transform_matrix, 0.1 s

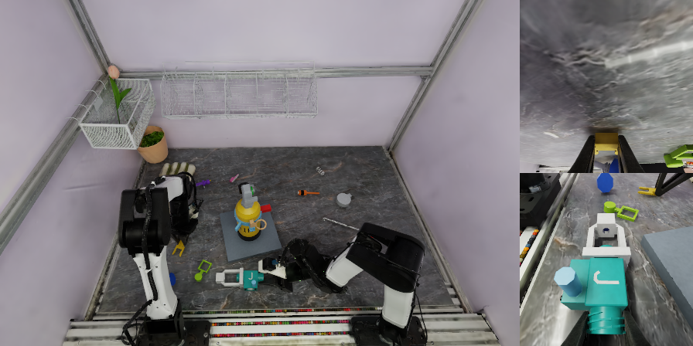R 155 50 21, 1 87 -48, 100 -1 1, 33. L 288 332 18, -35 11 -93, -29 -96 0, 19. Camera -110 67 878, 63 -2 -77, -2 -100 0
right matrix: -0.001 1.000 0.012 0.155 0.484 -0.010 0.875 0.050 0.875 0.006 -0.484 0.021; gripper: 0.033
left matrix: 0.892 -0.288 -0.349 0.288 -0.268 -0.958 0.106 0.332 -0.364 -0.001 -0.931 0.018; gripper: 0.019

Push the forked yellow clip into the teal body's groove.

right matrix: -0.002 1.000 0.013 0.155 0.483 -0.010 0.875 0.050 0.876 0.008 -0.483 0.022; gripper: 0.000
left matrix: 0.893 -0.297 -0.338 0.290 -0.276 -0.955 0.109 0.331 -0.355 -0.004 -0.935 0.050; gripper: 0.000
